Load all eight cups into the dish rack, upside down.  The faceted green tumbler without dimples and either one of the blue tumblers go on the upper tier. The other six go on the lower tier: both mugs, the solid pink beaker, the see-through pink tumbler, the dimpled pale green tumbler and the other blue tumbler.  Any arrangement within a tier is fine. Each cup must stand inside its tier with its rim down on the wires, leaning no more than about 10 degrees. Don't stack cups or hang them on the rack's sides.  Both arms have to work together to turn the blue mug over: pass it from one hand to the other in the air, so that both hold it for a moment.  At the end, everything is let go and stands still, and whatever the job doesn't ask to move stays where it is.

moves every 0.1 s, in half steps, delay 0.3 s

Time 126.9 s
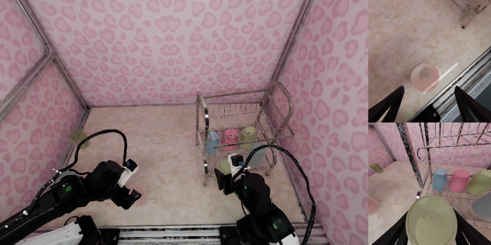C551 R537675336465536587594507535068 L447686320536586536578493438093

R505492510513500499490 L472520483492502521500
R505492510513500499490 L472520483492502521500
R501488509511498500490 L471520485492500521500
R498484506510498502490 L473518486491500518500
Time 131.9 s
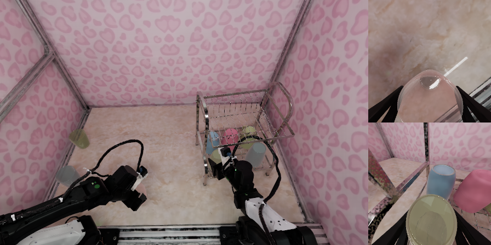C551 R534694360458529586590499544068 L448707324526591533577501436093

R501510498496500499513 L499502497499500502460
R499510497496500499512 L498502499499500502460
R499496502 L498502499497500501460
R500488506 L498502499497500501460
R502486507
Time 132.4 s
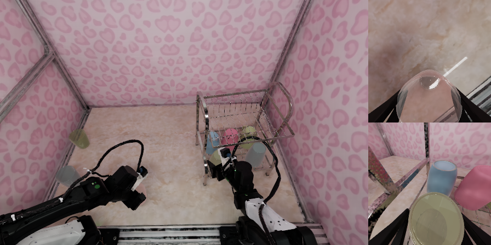C551 R534697358458533585590500544080 L448707324526591533577501436081

R504474501 L498494499
R506460496 L500488500
R511452483 L503462503499498497490
R516450474504502501500 L506438507498494493490
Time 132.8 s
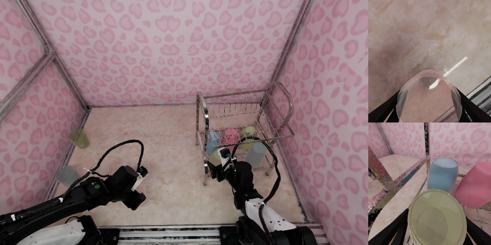C551 R534697358458533585590500544080 L448707324526591533577501436081

R519450462497508501500 L518418515500488478490
R519452456493512502500 L525410520502482467490
R522448448489516500500 L526422521500478460490
R526452443487520501500 L528434521500476455490
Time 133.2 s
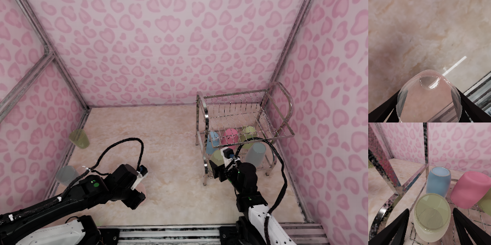C551 R536690355460528587591498542080 L449704324527591531577499437081

R522480459482518502500 L525452518500482466490
R517492449479518511500 L531450525504484461490
R512494438476520519500 L536446529505484457490
R494488436477514532500 L537440537508480450490
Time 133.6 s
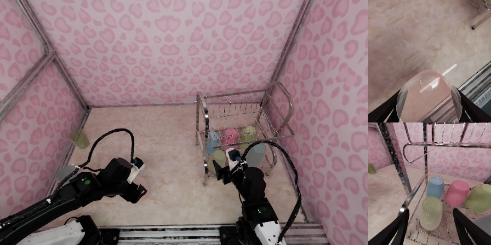C551 R538676347465524590593497537080 L451695326538586534583484447081

R485490449477514543500 L539442538507478447490
R478512468469514548500 L537442537505478446490
R472514477470514551500 L538438540506480445490
R467500485475516555500 L538432542508480443490
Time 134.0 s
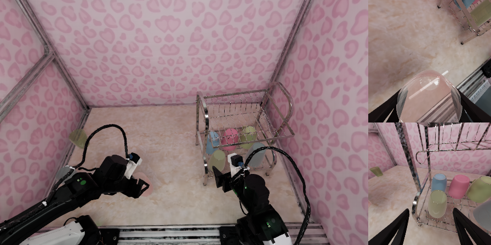C551 R535675338462528588592511537080 L454691329549579538584469455081

R462492492476516557500 L536428541509480441490
R452486501476518557500 L533422542509482441490
R443478509477520560500 L531418544512482440490
R432468511481522561500 L529416543512482440490
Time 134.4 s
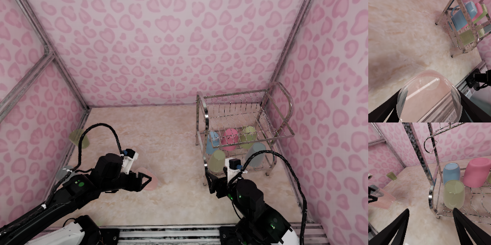C551 R528678333454532583587533536080 L457688333558570542581453465081

R429458514485524563500 L525416541513484443490
R451454516490524554500 L522422534513488454490
R451444518492524557500 L518418537514488452490
R442434517492522561500 L516416536515488450490
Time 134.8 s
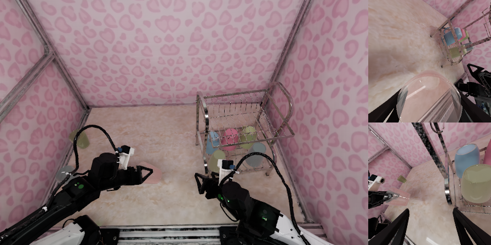C551 R516679331448534578579555528080 L460683338567556549572436475081

R448436513496516552500 L512424530514490458490
R442428512495516558500 L510418531515488454490
R437416515495516564500 L509410533516488451490
R425406517492514572500 L503406537515486444490
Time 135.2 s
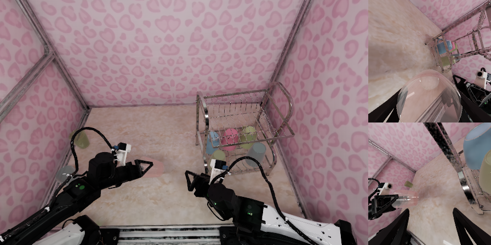C551 R505678331448532579568571517080 L461678342571544555561422483081

R419408521490512573500 L501400537515484442490
R425406523489512575500 L500396534516486440490
R431408523492508572500 L498398529517488442490
R450414520496508562500 L495408524518492453490
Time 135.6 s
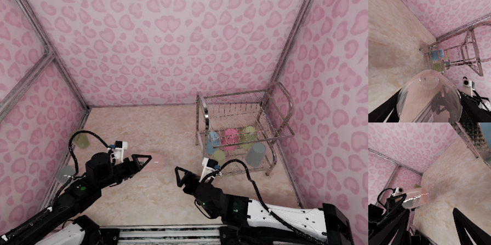C551 R496674333446526580554583510080 L461674346573532560548413488081

R459422519497506554500 L496412518518494458490
R466428517497504548500 L495416513519496462490
R468434518496504544500 L495422509519496467490
R471442515499502538500 L493428508518496470490
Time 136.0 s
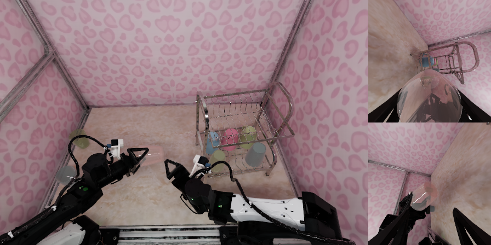C551 R485668336443517581533594503080 L461668350574518565530405492081

R481452512500500530500 L494436504517498477490
R485456511501500526500 L493440506519498479490
R485456511502500524500 L494444504518498481490
R481456512500500523500 L494444504518498481490
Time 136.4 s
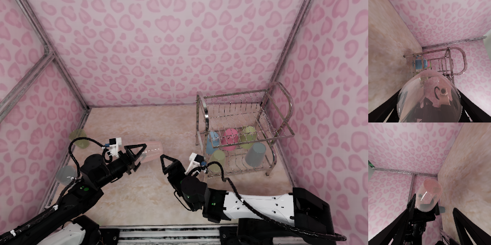C551 R480663338442510581517598500080 L460664351574508567518402492081

R479456511500500523500 L493442502518498481490
R481456510500500523500 L492442504520498482490
R486462510501500520500 L492446504519498484490
R491466507503500516500 L493450502518498487490
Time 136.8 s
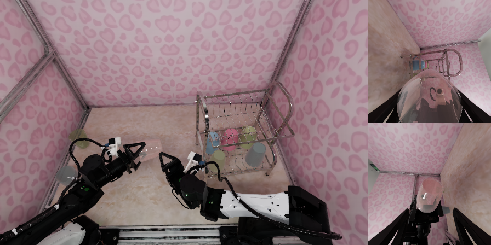C551 R478661339442508581511599499080 L460662352573505568513401493081

R493468506503500514500 L494452500519498490490
R494468504504500512500 L494452498519498490490
R494470504502500511500 L494452500519498490490
R495472502503500510500 L494454500518498492490
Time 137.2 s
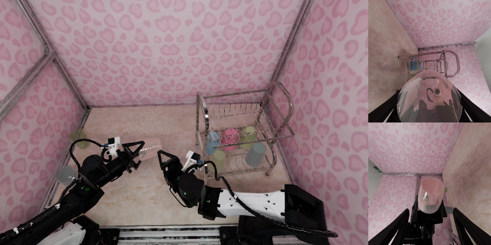C551 R477660340442506581507600498080 L460661352573503568511401493081

R495476502501500509500 L494462498515498493490
R497486501 L497472497510500495490
R497494501 L498484499507500498490
L500494500
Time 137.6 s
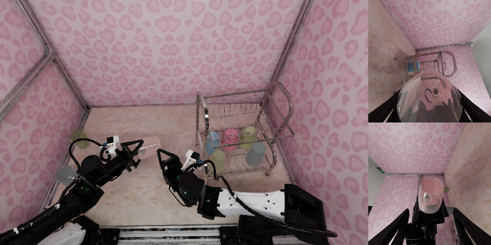C551 R477658340442503581504600499080 L459658352573498569508401489081

hold
hold
hold
R486500525500498500513
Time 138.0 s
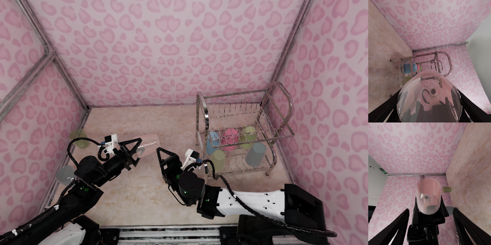C551 R476656340441502581502600499080 L459655352572494569506401485081

R472498547500498500513
R463496559499498502507
R470494536
R472492524501494503500
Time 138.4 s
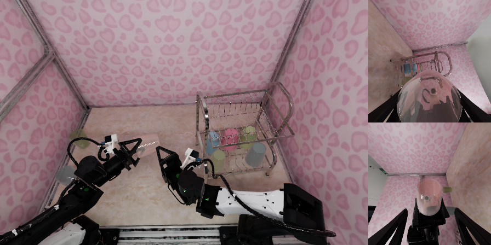C551 R476656343442502581502600499089 L459655352572494569506401485081

R476492519503494503500
R476494523
R479498522
R483496517
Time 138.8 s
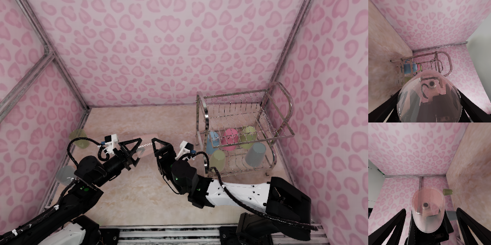C551 R470656351442503581502600498093 L459655352572494569507401484081

R486494514
R487494512
R487496512
R487496512
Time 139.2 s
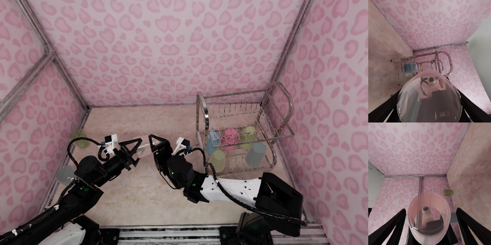C551 R468657354441503581502600498093 L459656352572495569507401485081

R490496509
R494496504
R497496501
hold
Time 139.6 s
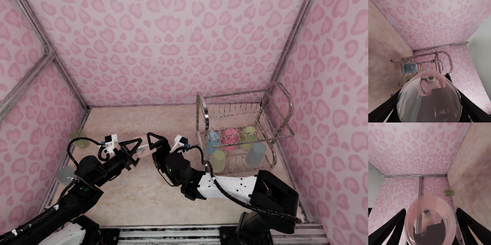C551 R466657356441503581502600498093 L459655352572495569507401485081

hold
R500498500500500500460
R500498500500500500460
R500500500500500500460
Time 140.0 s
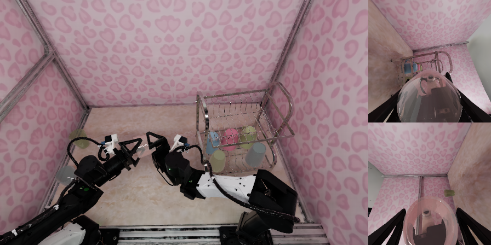C551 R465656356440502580501600498093 L459655352572495569507401485081

R500502500500500500460
R500502500500500500460
R500502500500500500460
hold
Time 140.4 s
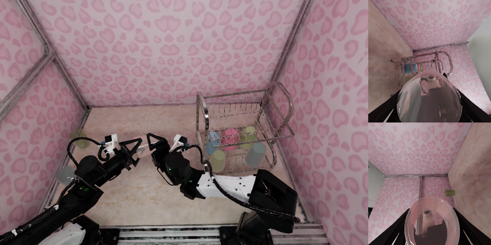C551 R465656356440502580501600498074 L459655352572495569507401485081

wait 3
L500500500501500498514
L500500500501500498513
L500500500501500498512
hold
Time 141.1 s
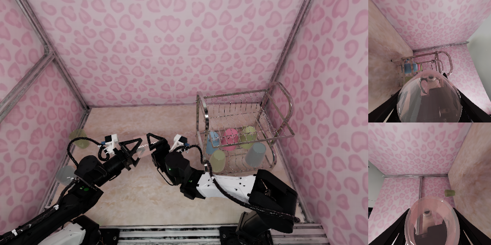C551 R465656356440502580501600498074 L459656352572495569507401485081

R503494499
R503494499 L500504500
R503496499 L488504491
R503496499 L479504481
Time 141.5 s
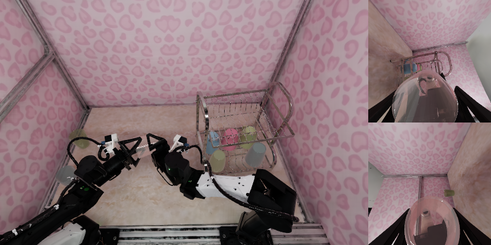C551 R465657357440502580501600498074 L459655352572494569507402484093

R503496499 L460508464
R504502501 L447518448
R517508477497506484490 L438534460491494514500
R528510453498508471490 L438548477486490525500
R546514434500512460490 L443560498480486535500
